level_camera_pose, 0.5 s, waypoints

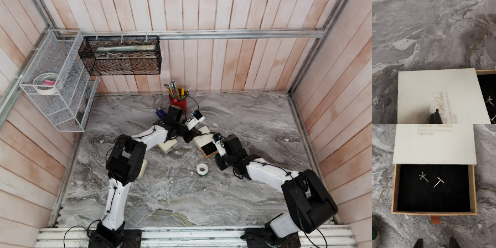R 130 918 437, -30 79 53, 86 -1 51, 25. L 43 917 557, 77 60 21, 41 -22 -89, 0. Camera 968, -2 83 56, 100 2 0
R532729359470579553586499551025 L511729389577560521541478411000

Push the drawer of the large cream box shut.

R531734360469578554586500551026 L509736387573565519545475414000
